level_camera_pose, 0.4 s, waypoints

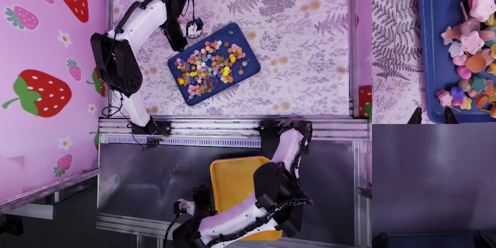R -32 635 -302, 1 100 1, -13 -1 99, 84. L -139 631 362, 0 100 -1, 42 -1 -91, 23. Camera 701, -17 98 2, 98 17 0
R492659175501600501487499599084 L465658341500600499542499409023

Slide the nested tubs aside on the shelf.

R494659175501600501488500599085 L465658341500600499542499409024
